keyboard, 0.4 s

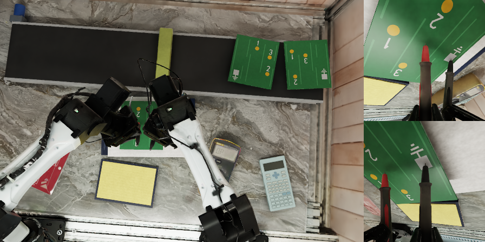R -84 869 54, -38 90 -20, 84 25 -49, 12. L -139 865 64, 42 90 -15, 78 -27 56, 12. Camera 981, -1 99 11, 100 1 0

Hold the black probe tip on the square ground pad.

R> x12 L> a1 f4 s21 x12
